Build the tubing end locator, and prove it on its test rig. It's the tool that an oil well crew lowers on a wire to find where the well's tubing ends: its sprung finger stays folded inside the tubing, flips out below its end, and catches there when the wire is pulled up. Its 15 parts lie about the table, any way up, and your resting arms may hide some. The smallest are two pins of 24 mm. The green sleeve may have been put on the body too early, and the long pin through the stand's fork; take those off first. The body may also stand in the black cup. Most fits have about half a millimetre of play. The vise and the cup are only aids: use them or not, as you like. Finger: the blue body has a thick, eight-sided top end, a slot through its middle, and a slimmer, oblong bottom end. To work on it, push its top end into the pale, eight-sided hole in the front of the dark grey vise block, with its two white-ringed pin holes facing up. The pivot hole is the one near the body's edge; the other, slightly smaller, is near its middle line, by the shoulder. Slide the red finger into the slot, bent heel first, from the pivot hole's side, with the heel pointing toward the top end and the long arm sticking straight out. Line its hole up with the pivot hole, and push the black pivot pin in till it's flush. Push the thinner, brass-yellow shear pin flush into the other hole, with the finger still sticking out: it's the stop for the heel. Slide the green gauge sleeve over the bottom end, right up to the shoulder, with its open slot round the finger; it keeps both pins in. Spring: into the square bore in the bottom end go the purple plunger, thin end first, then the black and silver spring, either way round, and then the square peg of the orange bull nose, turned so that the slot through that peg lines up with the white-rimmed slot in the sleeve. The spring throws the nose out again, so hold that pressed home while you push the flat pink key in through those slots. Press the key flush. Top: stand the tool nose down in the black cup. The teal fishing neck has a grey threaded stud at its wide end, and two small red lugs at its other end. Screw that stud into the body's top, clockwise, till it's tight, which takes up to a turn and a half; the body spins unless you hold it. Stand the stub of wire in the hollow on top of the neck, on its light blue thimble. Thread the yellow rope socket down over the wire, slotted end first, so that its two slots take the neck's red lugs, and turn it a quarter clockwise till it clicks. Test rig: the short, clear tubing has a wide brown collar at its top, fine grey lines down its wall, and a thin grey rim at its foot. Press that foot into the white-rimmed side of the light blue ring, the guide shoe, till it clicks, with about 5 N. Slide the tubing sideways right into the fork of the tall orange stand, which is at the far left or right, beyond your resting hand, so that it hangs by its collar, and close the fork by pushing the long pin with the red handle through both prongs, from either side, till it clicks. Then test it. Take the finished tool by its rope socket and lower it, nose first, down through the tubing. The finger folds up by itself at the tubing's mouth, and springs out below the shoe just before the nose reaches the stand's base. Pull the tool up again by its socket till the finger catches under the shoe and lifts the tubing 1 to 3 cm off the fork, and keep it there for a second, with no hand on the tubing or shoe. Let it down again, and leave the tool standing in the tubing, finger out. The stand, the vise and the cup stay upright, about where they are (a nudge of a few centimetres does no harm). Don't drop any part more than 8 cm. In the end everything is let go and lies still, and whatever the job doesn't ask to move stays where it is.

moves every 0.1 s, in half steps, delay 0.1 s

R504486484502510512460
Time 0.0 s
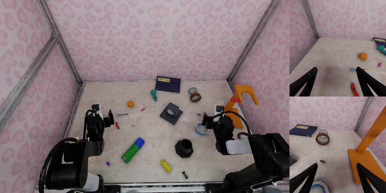C551 R601697377518531593598488485093 L438689371489534593599503511094

R508474471503520525460
R513458458505530535460
R512452455506534539479
R512464453502536544489
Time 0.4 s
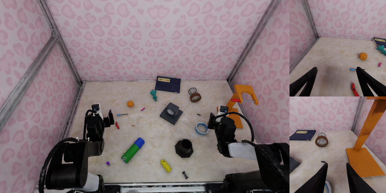C551 R602693374522530593598496478045 L438689371489534593599503511094

R515478452495538543500
R518480456495540545500
R518472462497540544500
R519462469500540543500
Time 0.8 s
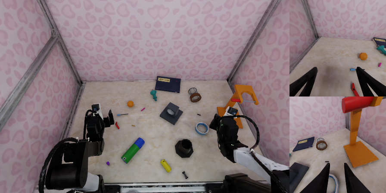C551 R603686366531534589590519461034 L438689371489534593599503511094

R519462469500540543500
R519462473500540543500
R521462476502540544500
R520460482502540544500
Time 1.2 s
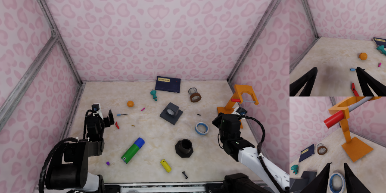C551 R605679363539540583576537447034 L438689371489534593599503511094

R519458484502540544500
R519456490502538542500
R520458493502540542500
R522466498501540541500
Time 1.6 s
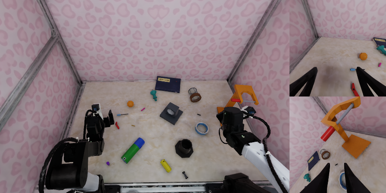C551 R607671363543547577556554437034 L438689371489534593599503511094

R523466501501540541500
R524464505501540541500
R522462509501538541500
R519462512500538543500
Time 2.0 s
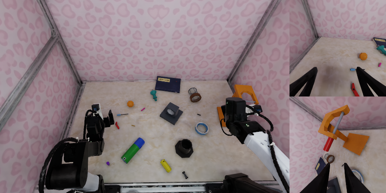C551 R609666365546554571534563430034 L438689371489534593599503511094

R516466513500536543500
R514466514500534543500
R513468516499534545500
R508480507498524532500
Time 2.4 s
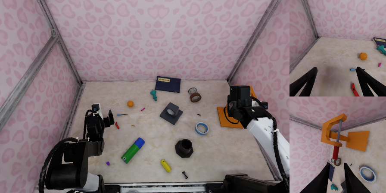C551 R613657370546563563504569428034 L438689371489534593599503511094

R502494496498514521500
R497508486495506511500
R498504488495502507500
R497500492
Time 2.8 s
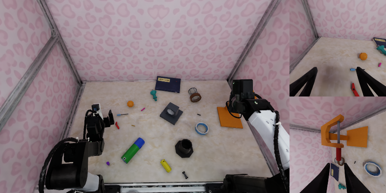C551 R614656371544567559490569429034 L438689371489534593599503511094

R499498493
R500494496
R501492498
R500492500
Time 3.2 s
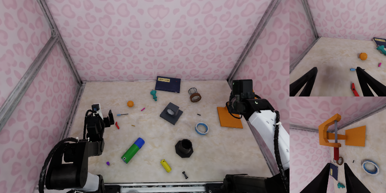C551 R614656370543569558489568427034 L438689371489534593599503511094

R502496501
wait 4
R504510512
R506520522
R508528529
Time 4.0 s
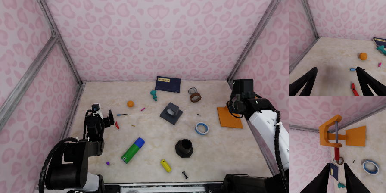C551 R614656370544569558489568428034 L438689371489534593599503511094

R504528528
R503530525
R504528521
R505530519
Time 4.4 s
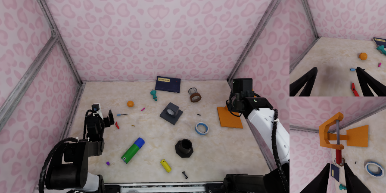C551 R615658374544569558488569428034 L438689371489534593599503511094

R505532519
R502530516
R502528516
R502530516
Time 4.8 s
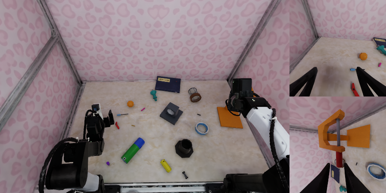C551 R616659376544568558488569429034 L438689371489534593599503511094

R503528514
R503526510
R501522507
R500520506
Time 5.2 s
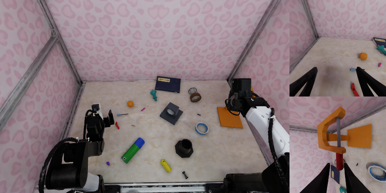C551 R617661377544568559488569429034 L438689371489534593599503511094

R498522504
R498522504
R498518504
R498510504
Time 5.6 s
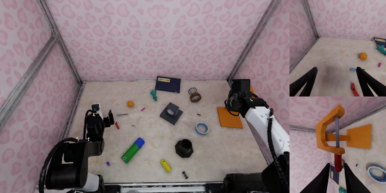C551 R617663377544569558489568428034 L438689371489534593599503511094

hold
hold
hold
R501500498501500498466
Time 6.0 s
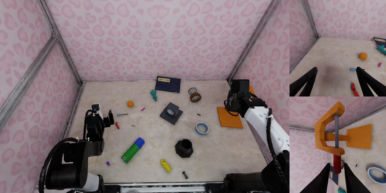C551 R617663378544569558489568428034 L438689371489534593599503511094

R501500498501500498466
R501498498501500498486
R501496498503502499486
R501498498503502499486
hold
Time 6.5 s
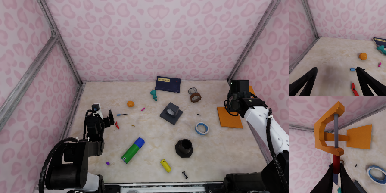C551 R617664378544569558490568427015 L438689371489534593599503511094

R503498499
R503496499
R503498499
R503498499
R503498499
R503498499
R503498499
R503498499
R503498499
R503498499
hold
R503498499
R500498500
R496498500
R494498500
R489498500
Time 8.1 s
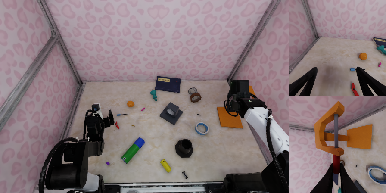C551 R617664378544568559490569428015 L438689371489534593599503511094

R487498501
R484498502
R482498501
R480498502
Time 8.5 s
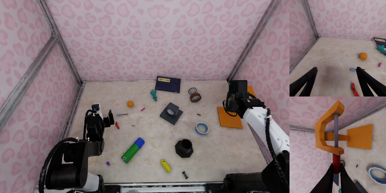C551 R616664378545568558489569429015 L438689371489534593599503511094

R480498502
R480498502
R484498502
R488498504
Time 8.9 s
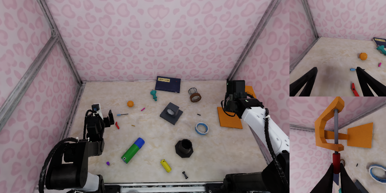C551 R614664378545567559489570429015 L438689371489534593599503511094

R490498503
R493498501
R492498503
R492498503
R493498501
R493496501
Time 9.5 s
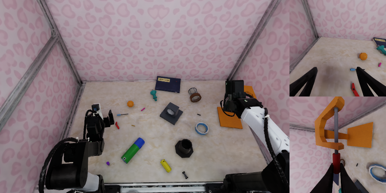C551 R614664378546567558489569429015 L438689371489534593599503511094

R493496501
R493496501
R493496501
R495496502
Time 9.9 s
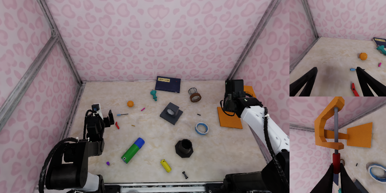C551 R613664378546568558489569428015 L438689371489534593599503511094

hold
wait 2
R490498503
R481498505501498503490
R472498506
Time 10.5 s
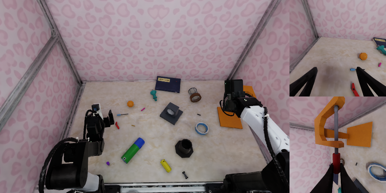C551 R612664378545568558490568428015 L438689371489534593599503511094

R468500509
R472500510
R477502510504504502490
R472500510
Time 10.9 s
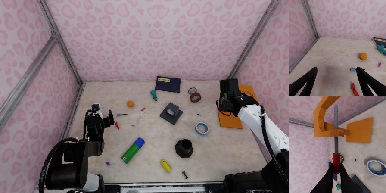C551 R607664378543569558491567427015 L438689371489534593599503511094

R467500512
R462502513
R462502515
R462500515
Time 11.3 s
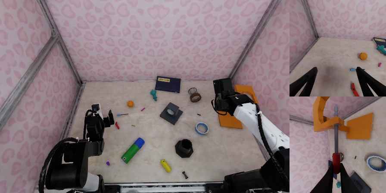C551 R601664379543569558491567426015 L438689371489534593599503511094

R462500515
R460500514
R460500514
R455502516
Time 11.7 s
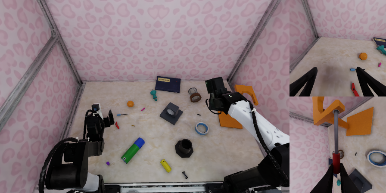C551 R595664380543569558490567427015 L438689371489534593599503511094

R451502515
R455514503498504499490
R461524491493504497490
R469538470485500494490
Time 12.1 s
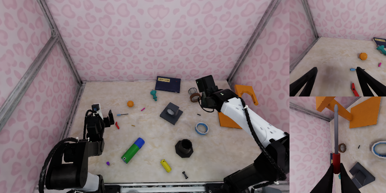C551 R584662383539568562492569428015 L438689371489534593599503511094

R473548455480496492490
R475560438472492489490
R475572427468488489490
R483570430470488490490
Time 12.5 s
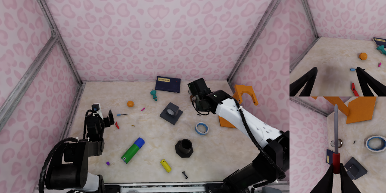C551 R576665378537572559498564424015 L438689371489534593599503511094

R487570426469488492490
R487568421468488494490
R484570412465484495490
R493574406463484496490
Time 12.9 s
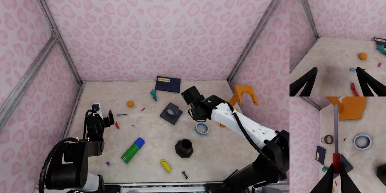C551 R571674369535577553508554416015 L438689371489534593599503511094

R504576405463482496490
R512570412465484496490
R523570412464480494490
R531570413462478493490
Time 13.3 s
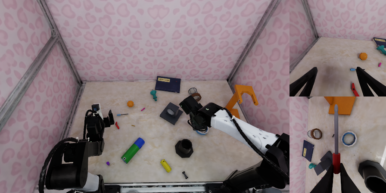C551 R569683358531584545516541411015 L438689371489534593599503511094

R536568417463478491490
R545566421464478492490
R555566423464478492490
R567568421464478494490
